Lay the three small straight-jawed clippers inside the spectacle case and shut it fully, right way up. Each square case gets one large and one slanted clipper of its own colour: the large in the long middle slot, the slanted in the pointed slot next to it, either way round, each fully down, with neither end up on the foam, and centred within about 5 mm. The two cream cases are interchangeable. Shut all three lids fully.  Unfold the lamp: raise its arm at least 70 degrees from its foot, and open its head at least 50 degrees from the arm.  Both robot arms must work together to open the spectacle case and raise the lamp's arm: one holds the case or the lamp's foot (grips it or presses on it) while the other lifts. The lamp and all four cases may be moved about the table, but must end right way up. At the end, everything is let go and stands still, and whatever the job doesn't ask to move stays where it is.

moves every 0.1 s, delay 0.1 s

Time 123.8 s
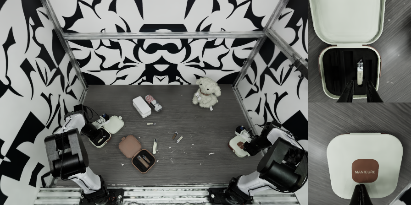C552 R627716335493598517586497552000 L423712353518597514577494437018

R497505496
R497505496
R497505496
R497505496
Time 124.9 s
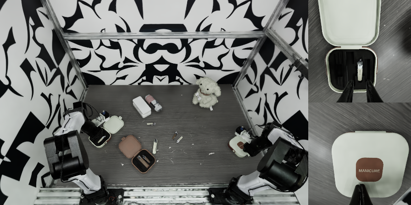C552 R626715333490598514585501553000 L429703354518597516577496437018

R503483502 L533489490498490500500
R503486502 L534498489497487500500
R503488503502501498500 L538502488497486500500
R504488504503501497500 L539501491498485501506
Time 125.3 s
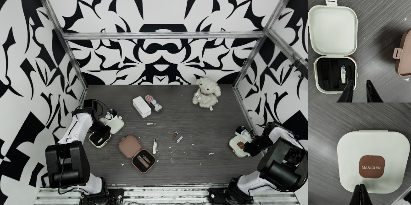C552 R625714333489599513585503553000 L443701350518597514581493441019

R504488505503501497500 L538500495500484502506
R504489504503501497500 L536500497501483502500
R503492503 L536501497502483502500
R502496501 L535500498502482502500
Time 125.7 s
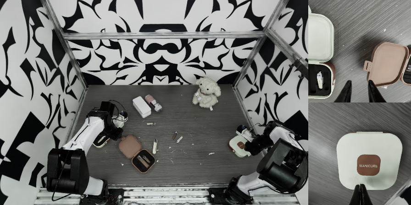C552 R626711334491598516585499553000 L456701347516598515585494448023

L535500500503482502500
L535500501503482502505
L536500501503482502505
L536500502503482502500
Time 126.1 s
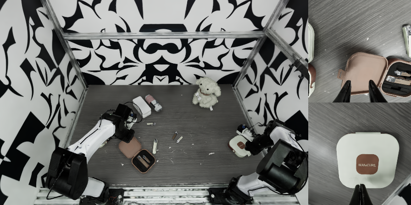C552 R626711334491598516585499552000 L470701344514598516590494457027

L537500504503482502500
L538498507504482501500
L539497507505482501500
L540498506505482501505
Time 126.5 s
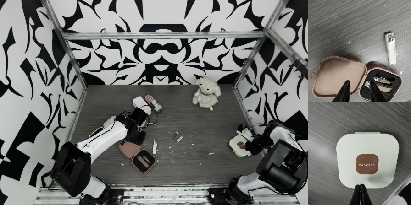C552 R626711334491598516585499552000 L483701342511598517594495466027

L540499506504482502505
L538499506504483502500
L531507506504484502500
L522514504503486502500
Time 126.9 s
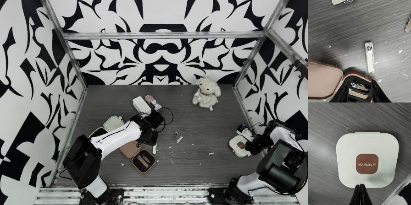C552 R627711334492598515585499552000 L499702340509598520597496478032

L515518505503488503500
L512514508504491502500
L508512509505493501500
L505511510505495501500
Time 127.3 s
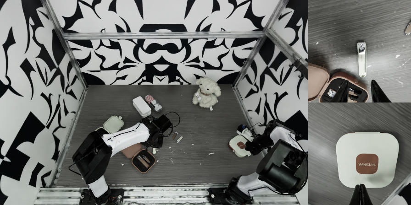C552 R627711334492598515585499552000 L502707340506598520599497485032

L503512510504496501500
L500515507503497502500
L498517505502498503500
L497517504502498503500
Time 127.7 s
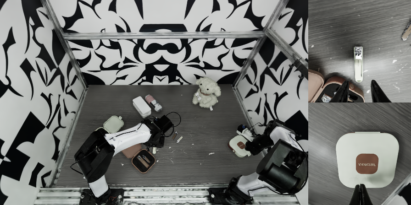C552 R627711334492598515585499552000 L503709341507598521599496486032

L498517505502498503500
L498515505503498503500
L498511505503498503500
L498509504503499503500
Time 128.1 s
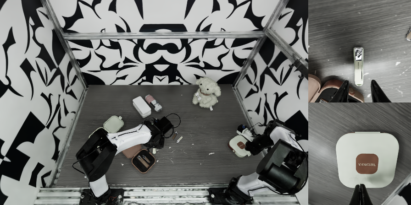C552 R627711334492598515585499552000 L503711341507597521599496486032

L497507504502499503500
L497508503502499503500
L496508503502499504500
L496507503501499503500
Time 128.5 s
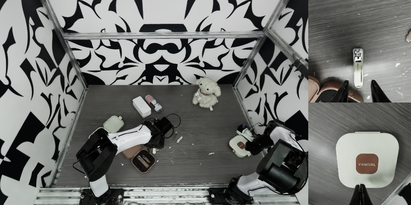C552 R627711334492598515585499552000 L503712341506597522599497487032

L498504502
L499501502
hold
hold
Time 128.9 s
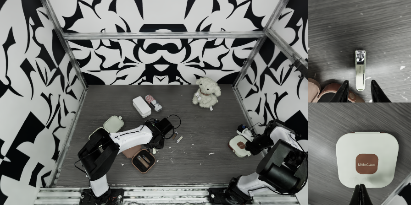C552 R627711334492598516585499552000 L503713342504597523599498487032

hold
hold
L501506501
L501510501
L502513501
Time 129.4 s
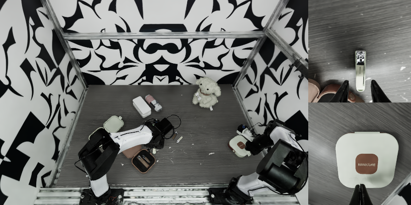C552 R627711334492598516585499552000 L503714342504597523599499487032

L501512501
L502510502
L502508502
L502508501
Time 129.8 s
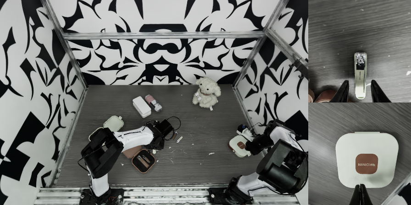C552 R627711334492598516585499552000 L503718342504597523599499487032

L501509501
L501507501
L501505500
L501502501
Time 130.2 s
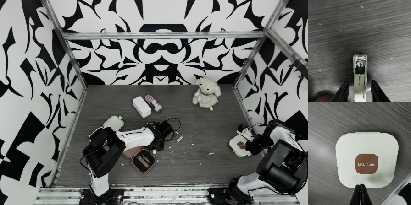C552 R627711334492598516585499552000 L503720342504597523599499487032

hold
hold
hold
hold
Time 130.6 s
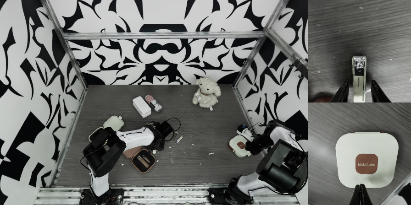C552 R627711334492598516585499552000 L503720343504597523599499487032

L499501499500500500468
L499501499500500500468
L500500499500500500485
L499500499500500500485
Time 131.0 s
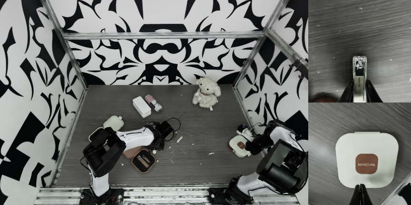C552 R627711334492598516585499552000 L503720343505597523599498487017

L499500499500500500484
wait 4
L499481499
L499462499
L492444502500501500490
L489429506
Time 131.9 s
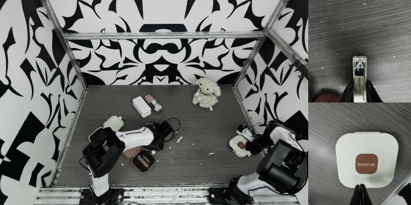C552 R627711334492598516585499552000 L502717341502598521599501487017

L477441509502505498490
L463462508501508499490
L455481505499511501490
L468491500498511501490
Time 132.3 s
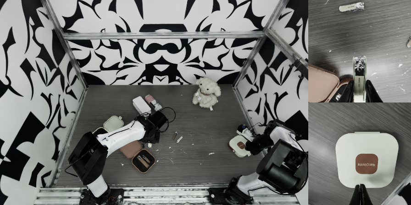C552 R627711334492598516585499552000 L492703345505597524599499486017

L473491502499513500490
L472489506501514498490
L465489507502514498490
L474487508503511497490
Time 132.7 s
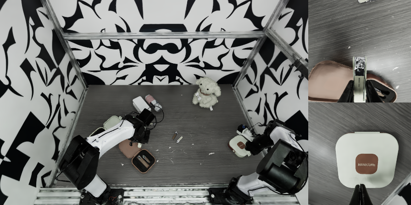C552 R627711334492598516585499552000 L479704345504598519598500479017

L478487510504513497490
L475488511503514496490
L467489511503515496490
L476488510504513497490
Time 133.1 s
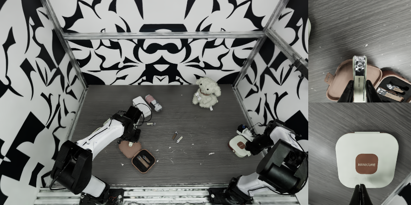C552 R627711334492598516585499552000 L467704347505598518596500473017

L478488509504515497490
L477488510504516497490
L466489511504515497490
L475488509504513497490
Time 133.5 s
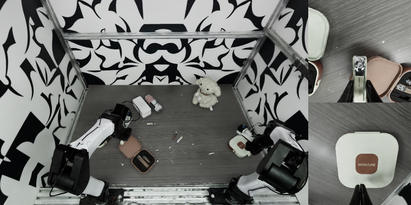C552 R627711334492598516585499552000 L455704350508598518594499465017

L477488508504515497490
L476488508504516497490
L467488510504516497490
L476488510504513497490
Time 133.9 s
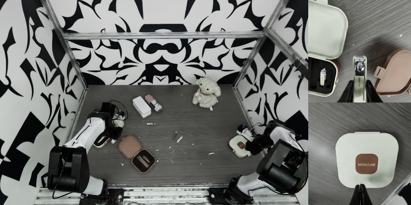C552 R627711334492598516585499552000 L443704351510598518591499458017

L477488512504515497490
L475488514504516497490
L467488516504516497490
L475488513504513497490
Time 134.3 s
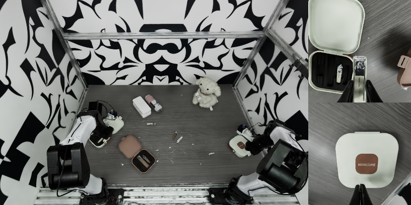C552 R627711334492598516585499552000 L434704352512598517587498452017

L477491513504514497490
L476493512504515497490
L472495514503514497490
L480493512504511497490
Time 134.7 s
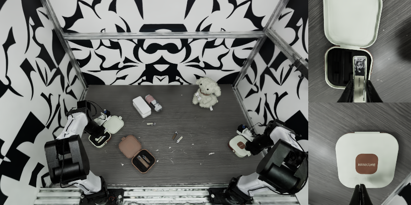C552 R627711334492598516585499552000 L424705354513598515583497445017

L491499511504510497490
L497503510505509497490
L498507510504507497490
L497507509504505497490
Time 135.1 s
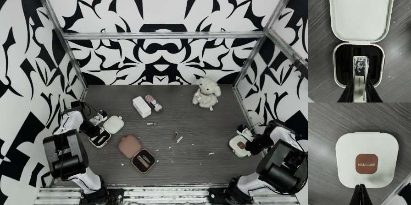C552 R627711334492598516585499552000 L420708355515598514580497439017

L499507509504504497490
L501505509505504497490
L502504509505503497490
L503504508504503497490
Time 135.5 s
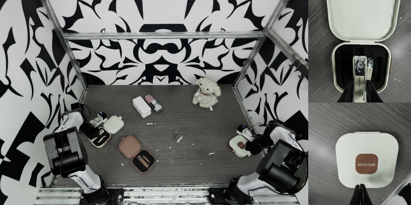C552 R627711334492598516585499552000 L419712355515598514579497438017

L502504508504502497490
L502505508504502497490
L503502508504502497490
L502499509504502497490
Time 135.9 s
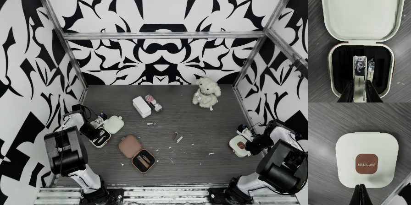C552 R627711334492598516585499552000 L419714355515598514579497438017

L502496509504502497490
L503495508503502497490
L503495507503502496490
L503495507503502496490
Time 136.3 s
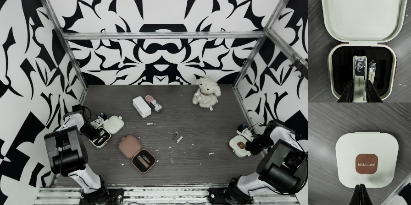C552 R627711334492598516585499552000 L419715355516598515578497438017

L502495507503502497490
L501495507503502498490
L500495506
L499497503
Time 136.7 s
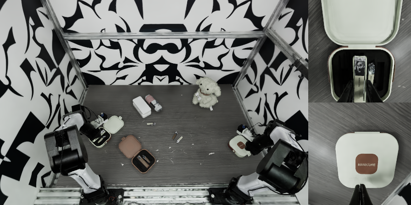C552 R627711334492598516585499552000 L420714357518597517577497436017

L499498501
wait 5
L500503499499500500490
L500506498498499500490
L500508498497499500490
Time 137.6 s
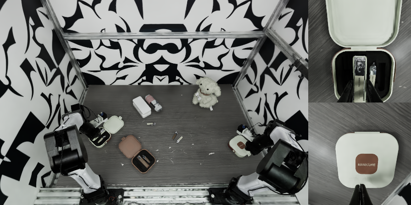C552 R627711334492598516585499552000 L420714357518597517577497436017

L500509499
L500509499497500500490
L500508500
L500508500498499500490
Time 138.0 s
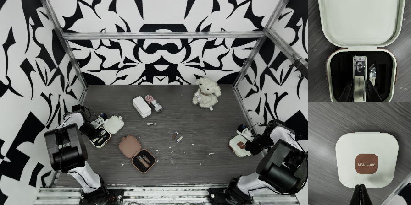C552 R627711334492598516585499552000 L420717356520597514577493436017

L500508501
L499506501
L499506501
L499506500
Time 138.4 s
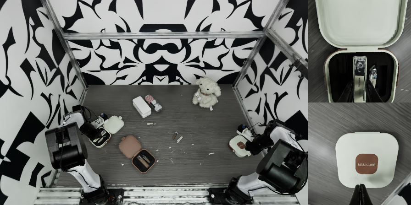C552 R627711334492598516585499552000 L420717357520597514577493436017

L500504499
L500502499
L500502499
L500502499
L500502498
L499502498
L499502498
